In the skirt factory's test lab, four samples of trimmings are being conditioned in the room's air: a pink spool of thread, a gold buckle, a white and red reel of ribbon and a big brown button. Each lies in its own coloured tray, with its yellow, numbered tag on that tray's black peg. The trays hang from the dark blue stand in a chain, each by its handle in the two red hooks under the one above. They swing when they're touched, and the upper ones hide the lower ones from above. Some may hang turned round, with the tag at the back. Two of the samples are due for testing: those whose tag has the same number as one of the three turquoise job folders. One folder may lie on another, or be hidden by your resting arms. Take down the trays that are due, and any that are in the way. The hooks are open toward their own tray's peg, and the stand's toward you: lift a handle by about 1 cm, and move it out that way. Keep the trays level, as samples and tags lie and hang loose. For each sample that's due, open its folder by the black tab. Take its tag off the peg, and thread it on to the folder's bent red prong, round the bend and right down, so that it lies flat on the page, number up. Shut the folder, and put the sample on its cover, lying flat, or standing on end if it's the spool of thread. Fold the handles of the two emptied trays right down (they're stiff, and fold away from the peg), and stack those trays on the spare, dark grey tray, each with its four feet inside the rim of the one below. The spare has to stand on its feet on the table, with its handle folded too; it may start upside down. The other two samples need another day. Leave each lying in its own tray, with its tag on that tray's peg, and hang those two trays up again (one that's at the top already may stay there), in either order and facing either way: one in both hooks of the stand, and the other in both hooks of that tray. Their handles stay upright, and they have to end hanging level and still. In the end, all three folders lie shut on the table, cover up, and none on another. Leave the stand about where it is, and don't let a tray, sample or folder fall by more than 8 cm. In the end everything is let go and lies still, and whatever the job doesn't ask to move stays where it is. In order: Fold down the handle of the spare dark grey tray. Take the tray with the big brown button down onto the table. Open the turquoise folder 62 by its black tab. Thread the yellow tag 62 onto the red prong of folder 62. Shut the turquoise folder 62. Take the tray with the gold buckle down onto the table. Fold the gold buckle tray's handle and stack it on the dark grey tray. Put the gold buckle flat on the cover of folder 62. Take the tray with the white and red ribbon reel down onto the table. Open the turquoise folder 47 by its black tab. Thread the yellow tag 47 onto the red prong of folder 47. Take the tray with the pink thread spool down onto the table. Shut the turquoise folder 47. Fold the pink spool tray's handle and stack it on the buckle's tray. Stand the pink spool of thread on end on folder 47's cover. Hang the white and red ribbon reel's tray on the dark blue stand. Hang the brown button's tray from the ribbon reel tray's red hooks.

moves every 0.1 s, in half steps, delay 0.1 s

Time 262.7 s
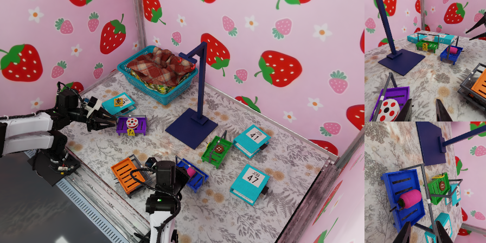C549 R492721386526559577556426538031 L425720441598517487486501401030

R493488528503486479500 L439516530497498500500
R492490531503486479500 L441518530497498497500
R499496535504490483500 L449520529500498494500
R503498537505492488500 L459514526503498492500
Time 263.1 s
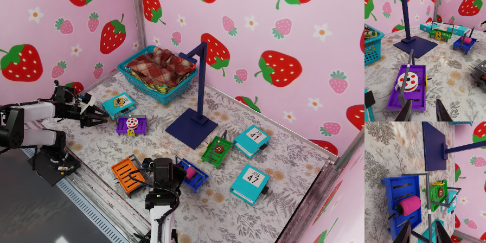C549 R490723390524559577544423545031 L414727453597524497498495400030

R508498536508496491500 L471508518509498489500
R506494534507496493500 L478500517512496489500
R504488526510498496500 L487490512509496489500
R503484519510498496500 L502490509504498489500
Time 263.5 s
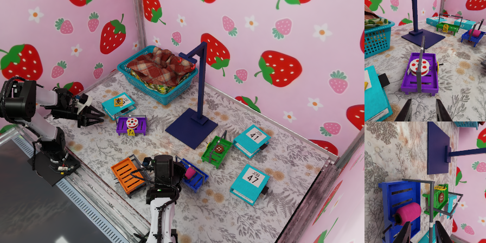C549 R490727394525560576540422548031 L409732457597525500501499400030

R502480511511498498500 L515492505501498489500
R501486507507500499500 L520496504496498490500
R501488504 L520496501494498490500
R501488504 L517496507494498490500
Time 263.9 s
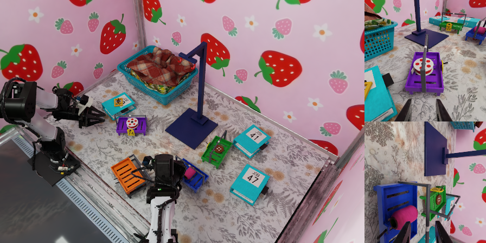C549 R490726395525558578539421547031 L410733458597524502502502400030

R501490504 L517498507492498491500
R503490503 L517500504493498493500
R503492503 L514500504493498495500
R501494501 L508500503493498495500
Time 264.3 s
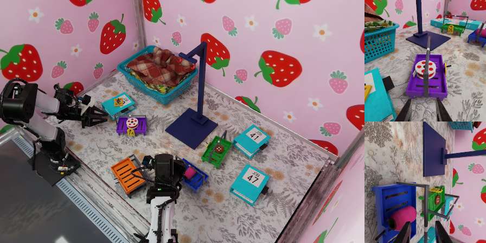C549 R490725395525557578539420546031 L413734459597522503503502400030

R501494501 L505498503495498497500
L503500497493500498500
L502500493493500498500
L502500493493500498500
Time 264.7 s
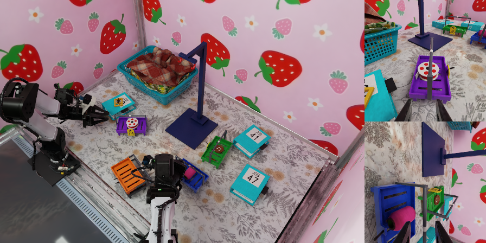C549 R490725396525557579539420545031 L413733461598521504504502400030

L502500493493502498500
L502500493493502498500
L502500493
L500500494
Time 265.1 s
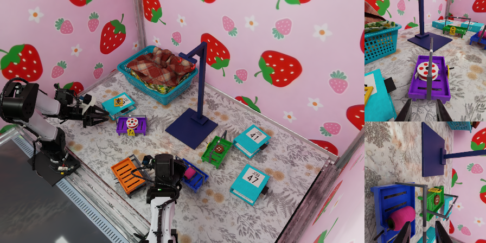C549 R490725396525557579539420545031 L413734460598521504504500400030

L500500494
L500500494
hold
hold
